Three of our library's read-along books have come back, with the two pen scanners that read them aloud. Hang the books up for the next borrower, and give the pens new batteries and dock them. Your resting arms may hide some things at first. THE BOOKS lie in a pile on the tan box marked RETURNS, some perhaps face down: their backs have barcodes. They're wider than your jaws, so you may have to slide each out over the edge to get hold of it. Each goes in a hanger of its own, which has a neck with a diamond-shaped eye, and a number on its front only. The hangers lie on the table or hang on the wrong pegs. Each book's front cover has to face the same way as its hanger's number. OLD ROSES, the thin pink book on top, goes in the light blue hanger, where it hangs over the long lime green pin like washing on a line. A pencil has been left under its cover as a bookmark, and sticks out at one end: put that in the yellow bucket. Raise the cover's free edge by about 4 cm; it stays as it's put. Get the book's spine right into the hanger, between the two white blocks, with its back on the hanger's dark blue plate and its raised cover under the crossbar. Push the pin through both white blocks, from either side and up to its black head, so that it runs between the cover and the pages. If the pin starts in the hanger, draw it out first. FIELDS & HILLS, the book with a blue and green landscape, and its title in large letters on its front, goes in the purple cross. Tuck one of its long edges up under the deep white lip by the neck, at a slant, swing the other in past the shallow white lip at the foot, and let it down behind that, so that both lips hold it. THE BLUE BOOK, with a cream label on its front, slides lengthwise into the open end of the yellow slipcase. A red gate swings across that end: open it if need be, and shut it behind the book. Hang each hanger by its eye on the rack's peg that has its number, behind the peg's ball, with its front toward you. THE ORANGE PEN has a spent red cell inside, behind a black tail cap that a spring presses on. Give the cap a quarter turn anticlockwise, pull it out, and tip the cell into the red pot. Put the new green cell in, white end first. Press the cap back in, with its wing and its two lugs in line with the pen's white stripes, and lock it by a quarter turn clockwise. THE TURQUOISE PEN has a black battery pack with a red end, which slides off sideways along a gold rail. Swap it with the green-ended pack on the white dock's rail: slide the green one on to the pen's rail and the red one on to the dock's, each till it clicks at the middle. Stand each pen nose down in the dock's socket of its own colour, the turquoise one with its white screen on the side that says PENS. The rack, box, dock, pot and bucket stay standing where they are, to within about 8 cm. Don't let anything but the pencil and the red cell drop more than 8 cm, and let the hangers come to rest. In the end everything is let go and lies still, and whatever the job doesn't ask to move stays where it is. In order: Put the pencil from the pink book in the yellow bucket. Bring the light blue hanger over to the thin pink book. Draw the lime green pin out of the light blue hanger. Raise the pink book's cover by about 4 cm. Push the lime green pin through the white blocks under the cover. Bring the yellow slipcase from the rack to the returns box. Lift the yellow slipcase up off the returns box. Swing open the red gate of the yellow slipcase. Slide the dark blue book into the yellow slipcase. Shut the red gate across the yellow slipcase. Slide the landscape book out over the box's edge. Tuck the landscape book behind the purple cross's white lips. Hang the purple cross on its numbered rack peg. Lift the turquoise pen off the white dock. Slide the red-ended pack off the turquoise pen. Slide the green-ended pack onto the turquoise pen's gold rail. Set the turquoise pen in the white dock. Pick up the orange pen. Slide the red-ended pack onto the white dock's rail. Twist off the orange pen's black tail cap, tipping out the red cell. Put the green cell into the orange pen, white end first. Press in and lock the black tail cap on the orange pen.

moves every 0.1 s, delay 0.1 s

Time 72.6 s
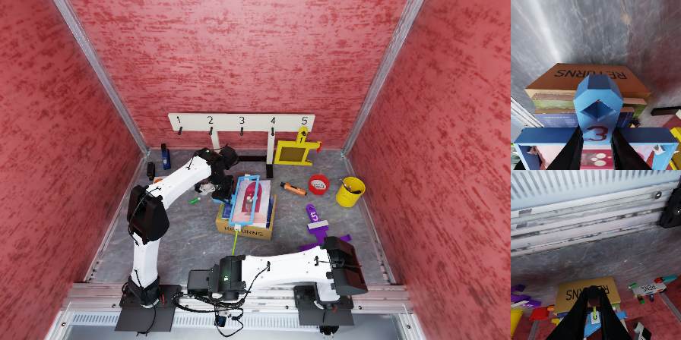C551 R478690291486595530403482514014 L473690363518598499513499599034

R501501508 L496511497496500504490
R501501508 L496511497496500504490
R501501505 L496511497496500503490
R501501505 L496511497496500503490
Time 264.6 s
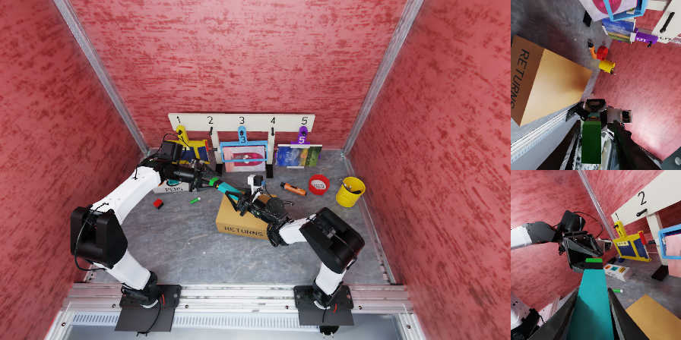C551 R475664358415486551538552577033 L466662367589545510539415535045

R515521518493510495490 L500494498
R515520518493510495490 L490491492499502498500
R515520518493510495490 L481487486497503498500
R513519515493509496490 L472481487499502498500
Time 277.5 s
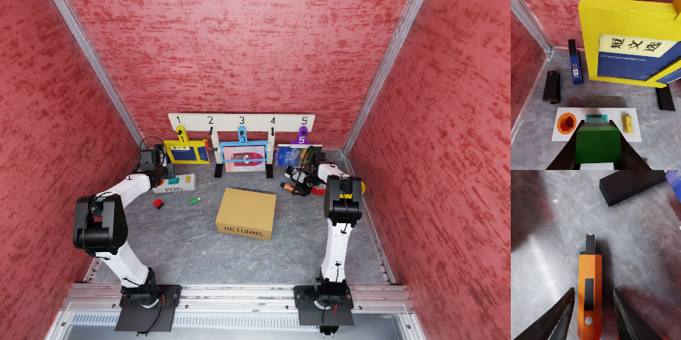C551 R548718396455587522545501589049 L400690404492568573599500511034

R496504499 L501515497498501499490
R496504499 L501513497
R497502500 L501511497
R499502500 L501507497
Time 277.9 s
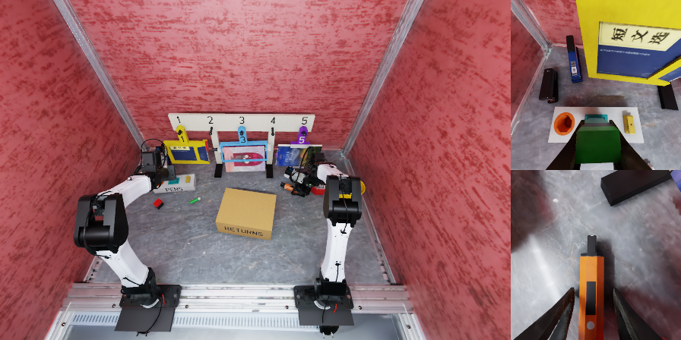C551 R547719396455587522545501589049 L400693404493569572599500510034

L501505497
L501505497
L501505497
L501504497
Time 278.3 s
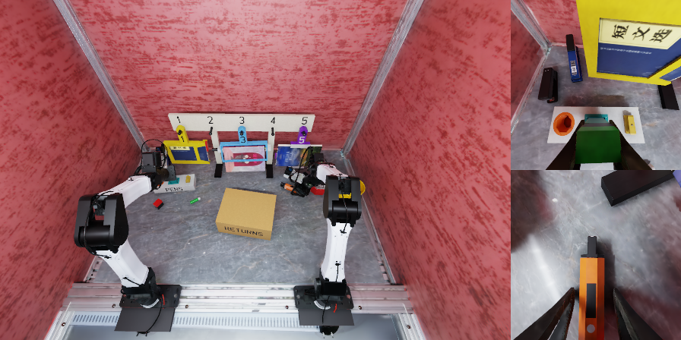C551 R547720396456587522545501589049 L400694404493569572599500510034

L501503498
L501502498
L500502498
L500502498
L501502498
L501502498
L500502498
L500502498
L501502498
L501502498
L500502498
L500502498
L500502498
L500502498
L501502498
L500502499
L500501499
L500501499
R500500500499500500460 L501501499499500500522
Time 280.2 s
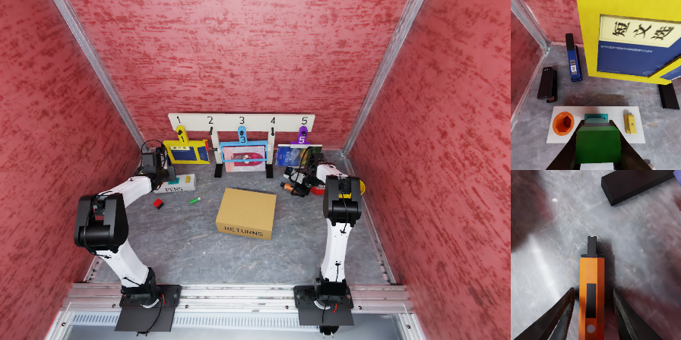C551 R547720396456587522545501589049 L400694404493569572599500510034

R499500500499500500460 L500501500500500500522
R500499500500500500469 L501500500500500500520
R500499501500500500473 L500497503
R500499501500500500473 L500494505503500500500
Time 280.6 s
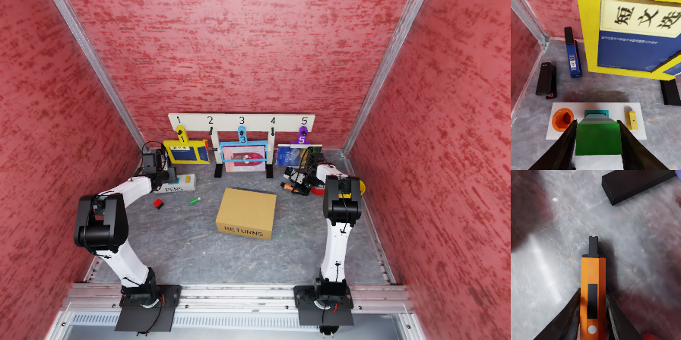C551 R547720396456587522545501589027 L400696402493571570599500510054

R500499501500500500473 L500494505503500500500
R500491499499500500490 L504486493502503500500
R500483496498500501490 L509479481501505500500
R499473495 L507482467499517500500
R499464498500500500490 L504486458499528500500
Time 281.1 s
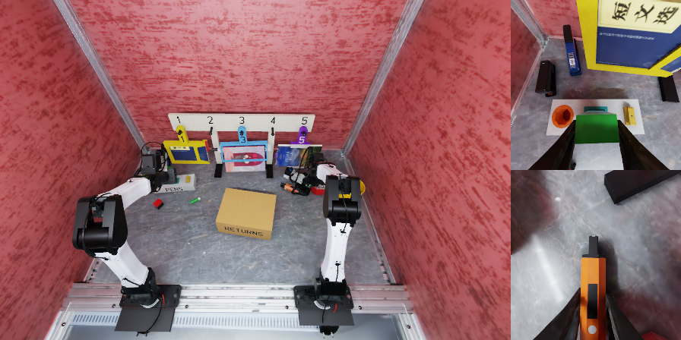C551 R547719394455587519545504589027 L401695399495572570600499507054

R491449494503500500490 L492504453498536501500
R485436489507500500490 L485521449497541502500
R486441491507500500490 L483530448496540503500
R489456494507500501490 L483530449498537502500
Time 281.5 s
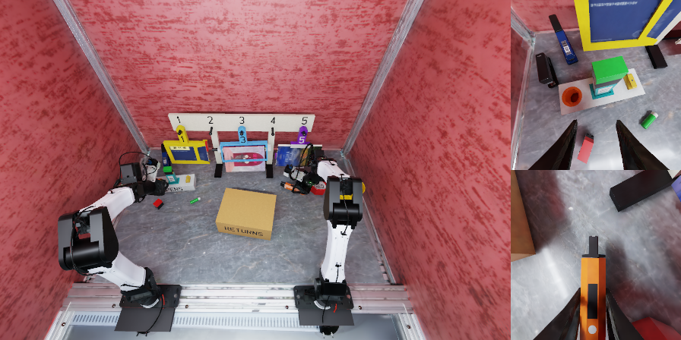C551 R545711392456588518545505589027 L393697385513575565598499482054

R495477497503500501490 L485528455499531501489
R499489498 L487530460499527500489
R499489498 L498522473499520499494
R499489500 L507512484500515499500
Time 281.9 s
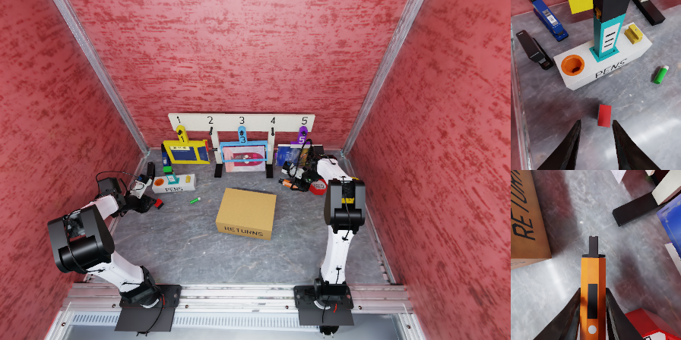C551 R543705390455588519544503589027 L383707372525577558592501460044

R498489501503500500490 L512502493501510498500
R499489502503500500490 L511499497501507498500
R499489502503500500490 L509500497500505497500
R500491502 L509500497500504497500
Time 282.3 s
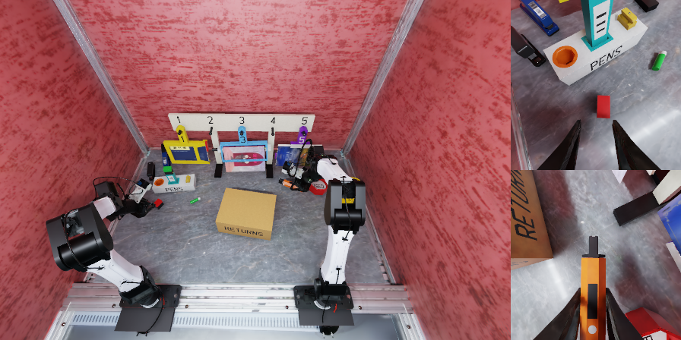C551 R543704390455587519545503589027 L383708369529577557588502453044

R500494501 L507500498500503497500
R500498501 L505500499
L503500499
hold
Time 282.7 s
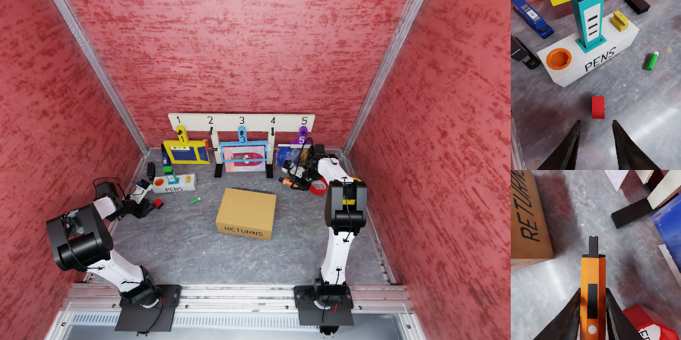C551 R543702390456587521545502589027 L385708369532576556587500450044

hold
hold
hold
L501507509501499501500
L502512517502499502500
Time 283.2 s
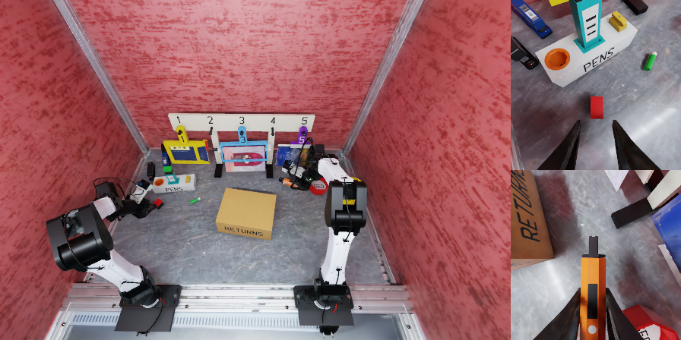C551 R543702390456587521545502589027 L385708369533576556586499450044

L505519520502499502500
L505520520502498502500
L500513514502497503500
L497508510501496503500
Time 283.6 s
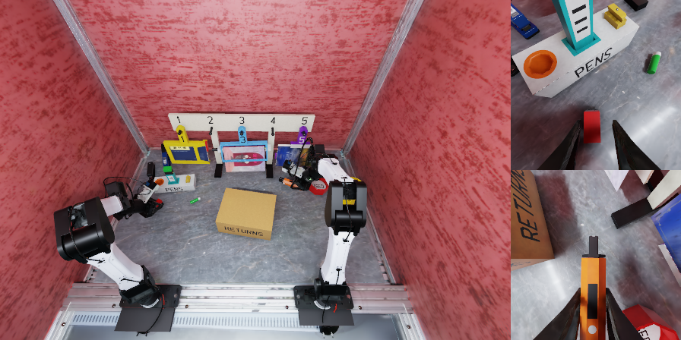C551 R543702390456587521545502589027 L390714373536576554585498447044

L495505506500496502500
L494504505500497502500
L494504503500497502500
L494501503500497502500
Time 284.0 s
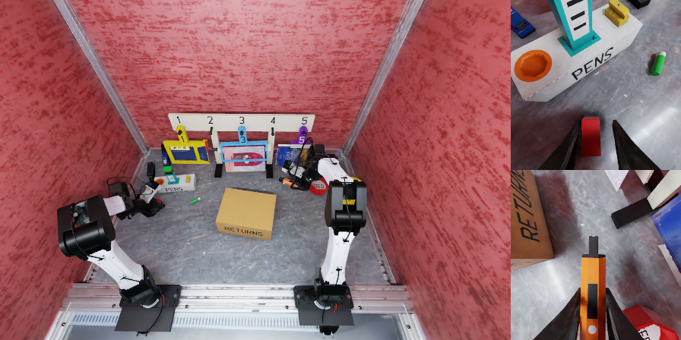C551 R543702390456587521545502589027 L391716374536576554585498447044

L494500504501497503500
L494500503500497502500
L494500503500497502500
L495500503500497502460
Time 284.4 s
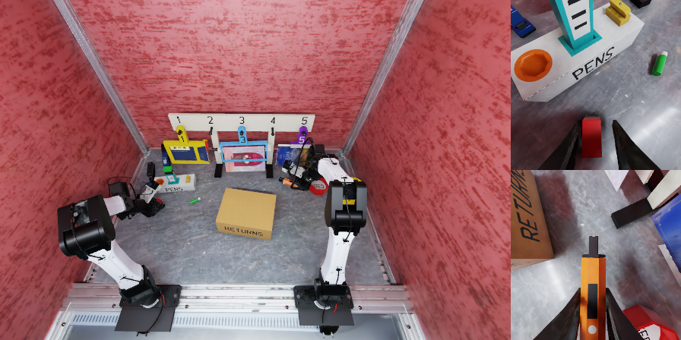C551 R543702390456587521545502589027 L390716374535576555585498447044

L495500502500498502460
L497500502500499501477
L498500501500499501481
L499500501500500501481
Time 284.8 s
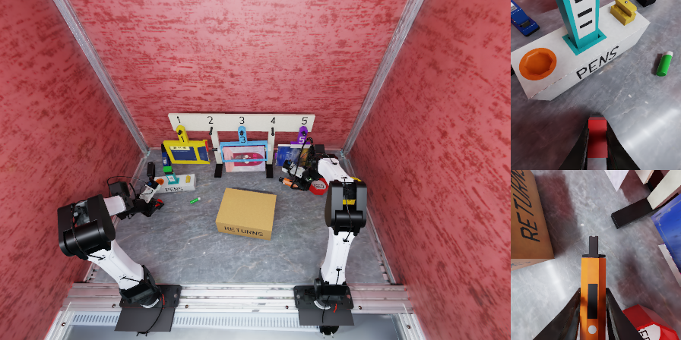C551 R543702390456587521545502589028 L389716374533577555586499449020

L499500501500500501481
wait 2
L500493498
L501485496499500500490
L500477498
L500470500501500500490
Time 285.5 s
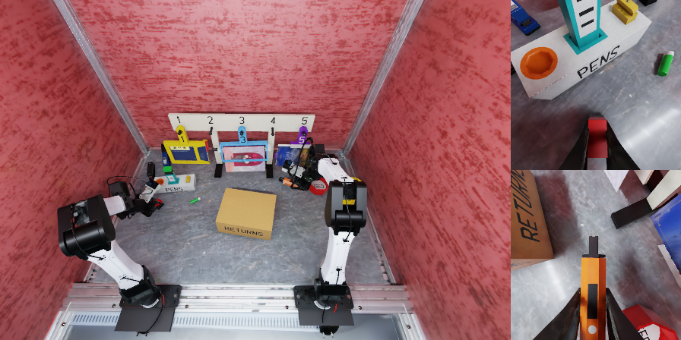C551 R543702391456587521545501589028 L389716374533577554586499450020

L500472502
L501480500
L502488498
L502490499
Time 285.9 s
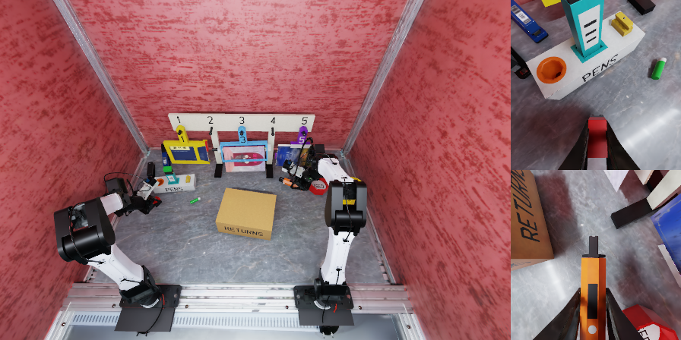C551 R543702391456587521545501589028 L389711374532577555587500450020

L501490500
L501489501
L501489501
L501491502
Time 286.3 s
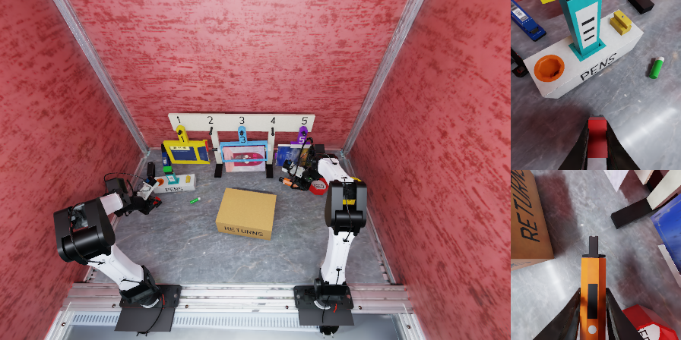C551 R543702391456587521545501589028 L389711374532578554587500450020

L501495501
L502498501
L503500500
L502500500
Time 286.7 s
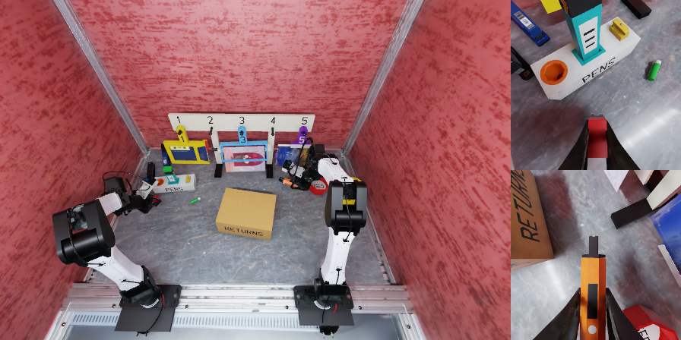C551 R543702391456587521545501589028 L389709374532577555586500450020

hold
hold
hold
hold
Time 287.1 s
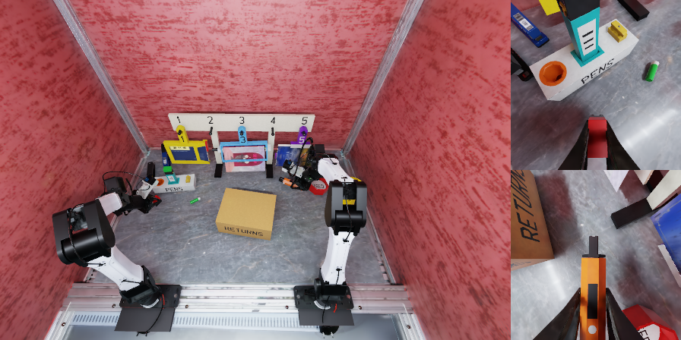C551 R543702391456587521545501589028 L389709374533576555586500449020

R476489498504497506490 L508495515497479501490
R452477497509494511490 L517490530493458502490
R434467492511491515490 L533484535496448502490
R425459486512489517490 L536482532500444502490
R428454486513489517490 L536481527505447501490
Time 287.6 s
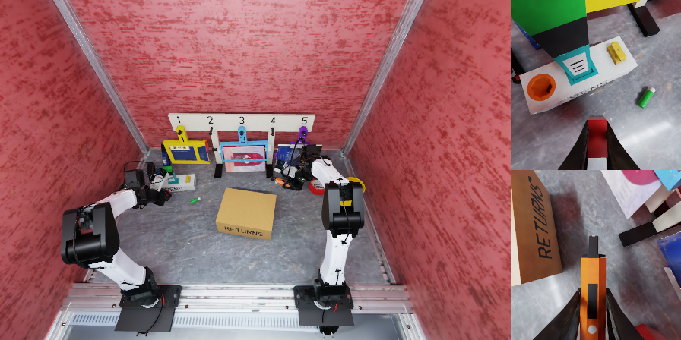C551 R530699389448582522538499592028 L403706381519580557596498471020

R432455486513490517490 L539480526509451501490
R434457485512490517490 L526488532509466501490
R434458483511490517490 L510499538508479501490
R435458482511489517490 L489510531504485502490
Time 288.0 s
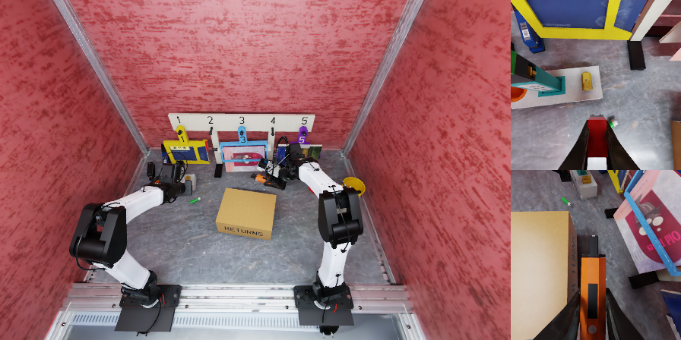C551 R508687385434571524527492596028 L423701389503578563600497499020

R436458480511489516490 L483512521501489503490
R438459478511489516490 L486504513502492503490
R439460476510489515490 L488499511503494503490
R460469484508493512490 L488501508502494503490
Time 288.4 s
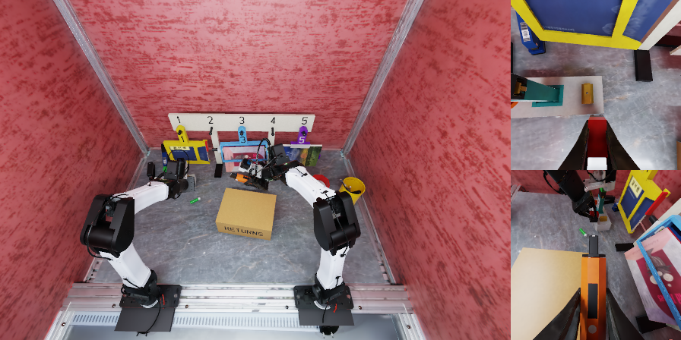C551 R487678379422560520515486598028 L422703394500578563600496505020

R480477492505496508490 L488503507502494504490
R496483498504500506490 L488503507502494504490
R502486501503501504490 L488503506502494504490
R503487501503501504490 L490502506501495503490
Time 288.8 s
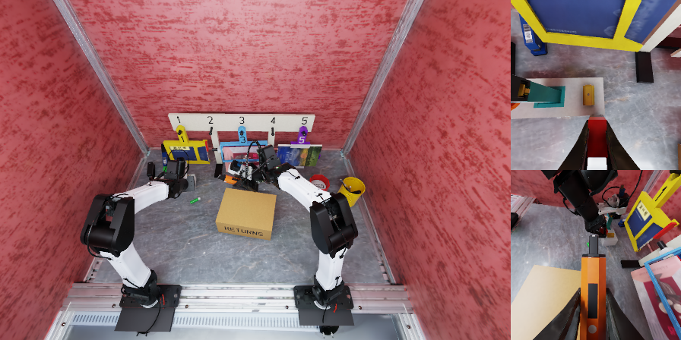C551 R478674375418554517510484598028 L421703394498578563600497507020

R503488500503501503490 L493500505501497502490
R503489500502501503490 L496499503
R502493500
R501498500
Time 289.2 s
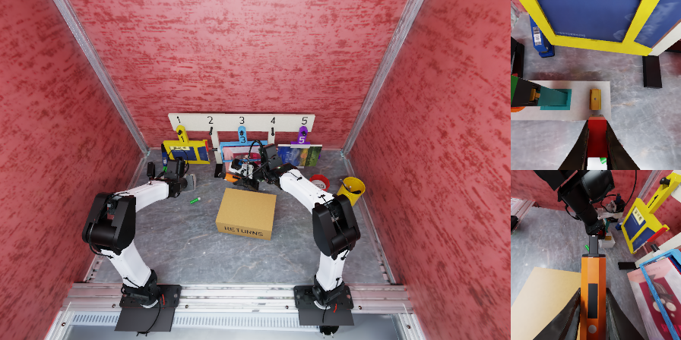C551 R479671375417552519511482598028 L419703396494577564599499510020

R500502500
R500504500 L501501499
R500502500 L501501499
R500502500 L501501499
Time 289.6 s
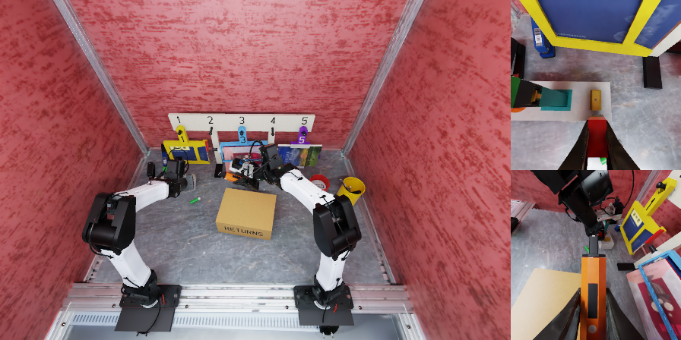C551 R479671375416551519511482598028 L419703396494577564599499510020

R500502500 L501501499
R500502500 L501501499
R500502500 L500501499
R500502500 L501501499
R500502500 L501501499
R500502500 L501501499
R500502500
hold
R500502500
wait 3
L500501500500500499490
L499501502
L498501504
L498501506
L498499507
L499497508
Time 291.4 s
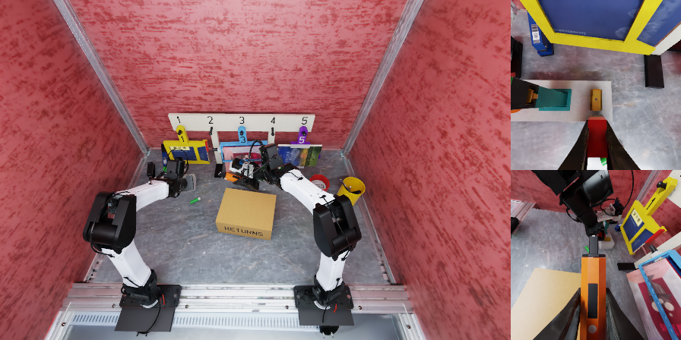C551 R479671375416551519511482598028 L419704396494577563599499510020

L499497507
L499498506
L499501504
L499502504
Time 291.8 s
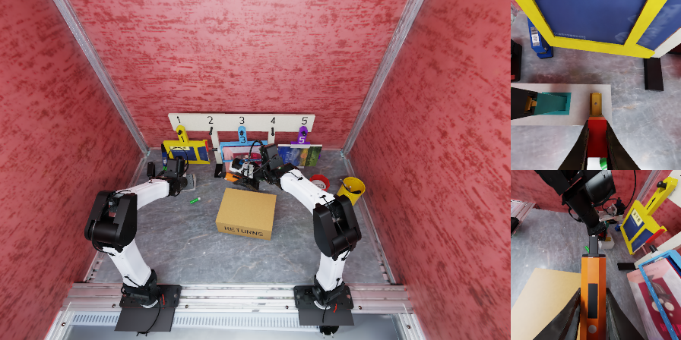C551 R479671375416551519511482598028 L419704397495577563599498511020

L499501504
L499499504
L499497504
L499496504
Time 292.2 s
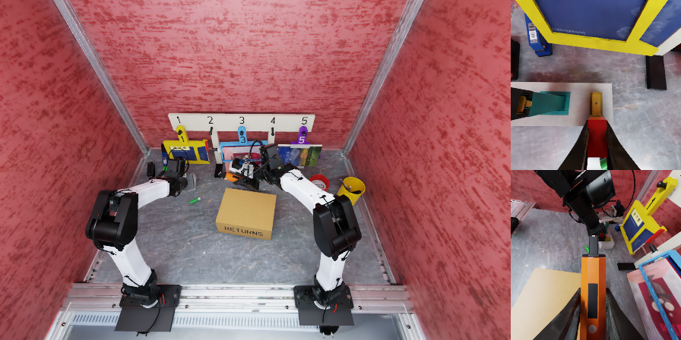C551 R479671375416551519511482598028 L418706397494578563599499511020

L500496504
L500496504
L500496504
L500497504
L500497504
L500497504
L500497504
L500497504
L500497504
L500497504
L500497504
L500497503
L500497503
L500498502
L500498502
L500498502
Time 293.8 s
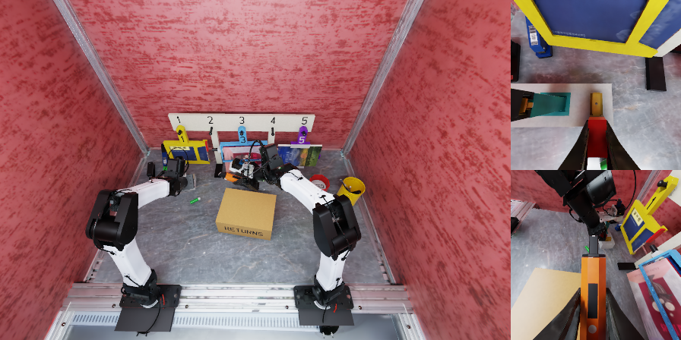C551 R479671375416551519511482598028 L418705398495577563599499510020

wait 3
L500500501
L501501502501499500490
L501502502
L501502502
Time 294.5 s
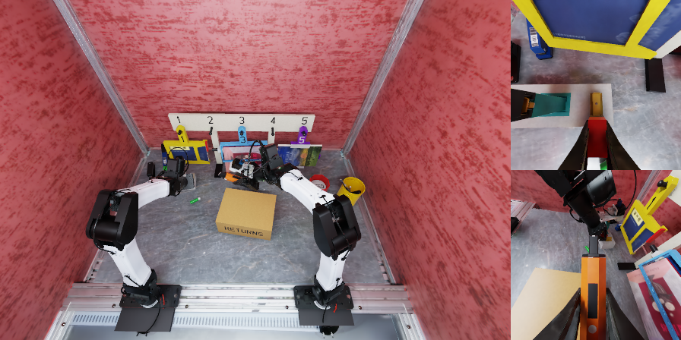C551 R479671375416551519511482598028 L418705398495577564599498510020

L500502502
L500502502
L500501503
L499501504
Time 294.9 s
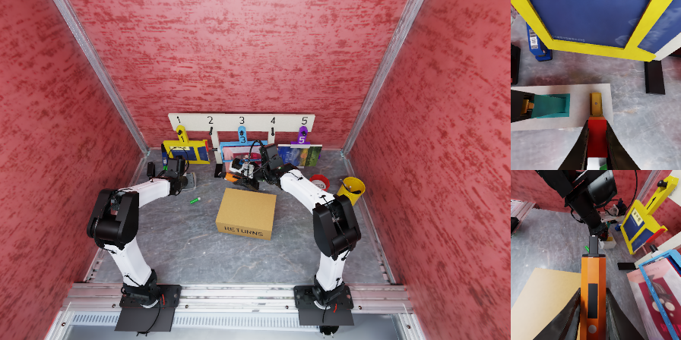C551 R479671375416551519511482598028 L419705400495576565599498510020

L499499504
L499499502
hold
L498502496
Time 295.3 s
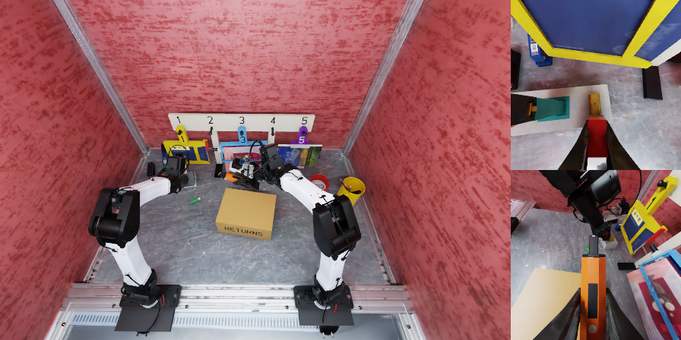C551 R479671375416551519511482598028 L419703402495575566599498511020

L498504494497499500490
L498504494497499500490
L498504494497500500490
L498504494497500500490
L498504494497500500490
L498504494497499501490
L499504494497500501490
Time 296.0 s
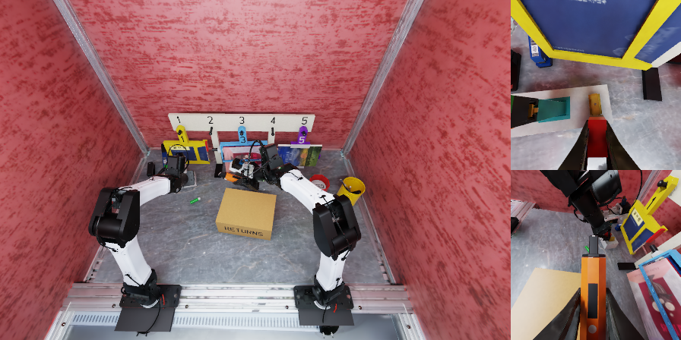C551 R479671375416551519511482598028 L419703403495575566599497511020

L499504494497500501490
L499504494497500501490
L499503495
L500502496
L500501498
